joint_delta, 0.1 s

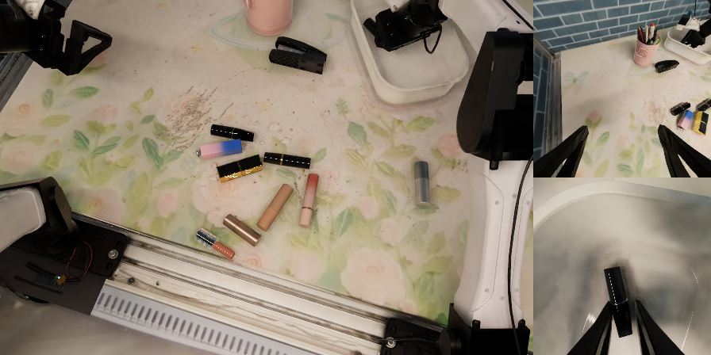R joints 18 143 121 -45 -10 -23, 537 -105 17, 31 28 -91, 67 -74 0, 31. L joints 28 55 45 -42 36 35, 268 336 188, 73 -28 -63, -34 -94 1, 92. Camera -94 -62 694, 39 12 -91, 30 -96 0

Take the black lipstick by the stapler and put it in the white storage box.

R500497502499499500499 L500500500500500500501
